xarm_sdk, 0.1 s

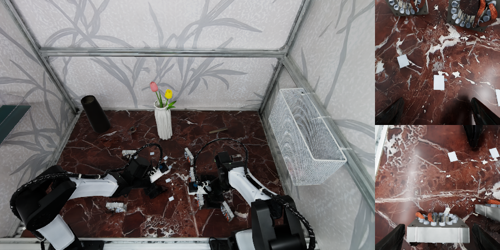R 186 -177 60, -7 54 -84, 99 14 0, 87. L 271 5 19, 32 -59 -74, -89 -45 -2, 86. Camera -102 -110 867, 64 -1 -76, 0 -100 1
right.set_servo_cartesian([186.5, -176.9, 60.0, 179.8, -33.0, 98.0])
right.set_gripper_position(789)
left.set_servo_cartesian([271.0, 5.4, 19.1, -178.3, -41.9, -64.1])
left.set_gripper_position(781)

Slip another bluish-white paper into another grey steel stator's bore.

right.set_servo_cartesian([186.2, -176.6, 60.1, 179.8, -32.9, 98.1])
right.set_gripper_position(793)
left.set_servo_cartesian([276.8, -15.1, 39.7, -180.0, -47.5, -66.0])
left.set_gripper_position(793)
